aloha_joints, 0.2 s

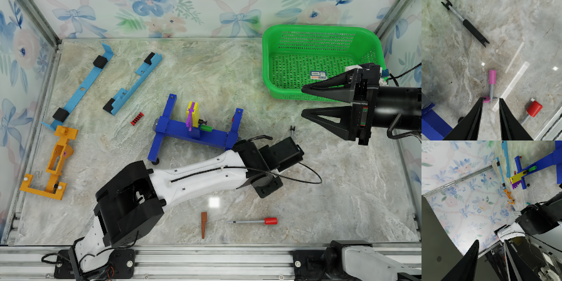R joints 0 74 102 -77 -63 68, 236 -153 442, 29 89 -34, -48 -18 -86, 42. L joints -65 124 99 -45 -2 -4, 218 -140 65, 16 -28 -95, -87 -49 0, 28. Camera -2 0 844, 39 1 -92, 0 -100 -1
[-1.128, 2.172, 1.720, -0.784, -0.041, -0.066, 0.31, 0.009, 1.287, 1.785, -1.344, -1.101, 1.184, 0.45]

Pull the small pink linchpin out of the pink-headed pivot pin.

[-1.134, 2.205, 1.665, -0.705, -0.062, -0.048, 0.29, 0.009, 1.287, 1.785, -1.344, -1.101, 1.184, 0.45]
